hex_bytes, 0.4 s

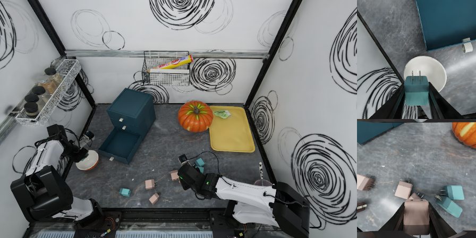R 38 806 313, -31 77 56, 87 -1 49, 40. L -493 774 405, -3 94 33, 83 21 -52, 40. Camera 887, 1 77 64, 100 -1 0

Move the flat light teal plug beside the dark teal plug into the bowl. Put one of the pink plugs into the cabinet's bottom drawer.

92B64E8EF8A9801726FFF7F980781C7E77EE7F7FFF
